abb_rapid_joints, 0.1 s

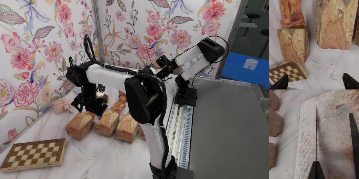R joints -24 56 10 -8 -35 -2, 232 -300 37, 67 34 -66, 0 -89 -45, 2. L joints -18 108 100 -71 -1 72, 378 186 168, 19 -5 -98, -98 -1 -19, 95. Camera 11 595 675, 28 -75 -59, -94 -34 -1
T_ROB_R: MoveAbsJ [-24.3,55.9,10.2,-8.4,-35.1,-1.7], vmax, fine, tool0;
T_ROB_R: g_MoveTo 1.8;
T_ROB_L: MoveAbsJ [-17.7,107.5,99.8,-71.1,-0.6,71.9], vmax, fine, tool0;
T_ROB_L: g_MoveTo 94.8;

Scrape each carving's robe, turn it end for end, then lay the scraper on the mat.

T_ROB_R: MoveAbsJ [-24.3,55.5,9.9,-8.7,-35.0,-1.7], vmax, fine, tool0;
T_ROB_R: g_MoveTo 22.0;
T_ROB_L: g_MoveTo 95.2;
